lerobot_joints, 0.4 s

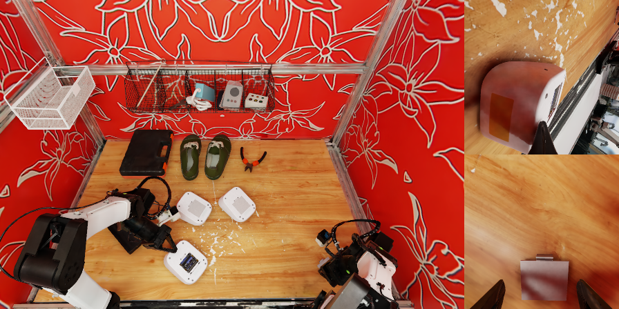R joints -44 64 27 -48 -21 -78, 151 -368 31, 30 21 -93, 56 -83 -1, 71. L joints -11 94 50 -57 44 15, 192 146 67, -27 -66 -70, -25 -65 71, 0. Camera -110 -45 873, 67 0 -75, 0 -100 0
{"right_j1.pos": -44.3, "right_j2.pos": 64.4, "right_j3.pos": 26.5, "right_j4.pos": -48.1, "right_j5.pos": -21.1, "right_j6.pos": -78.0, "right_grip.pos": 75, "left_j1.pos": -11.0, "left_j2.pos": 94.1, "left_j3.pos": 49.6, "left_j4.pos": -57.1, "left_j5.pos": 44.0, "left_j6.pos": 15.1, "left_grip.pos": 0}

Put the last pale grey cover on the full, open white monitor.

{"right_j1.pos": -44.5, "right_j2.pos": 66.8, "right_j3.pos": 24.5, "right_j4.pos": -43.3, "right_j5.pos": -20.8, "right_j6.pos": -78.2, "right_grip.pos": 76, "left_j1.pos": -11.0, "left_j2.pos": 94.6, "left_j3.pos": 48.9, "left_j4.pos": -56.3, "left_j5.pos": 41.5, "left_j6.pos": 15.1, "left_grip.pos": 0}
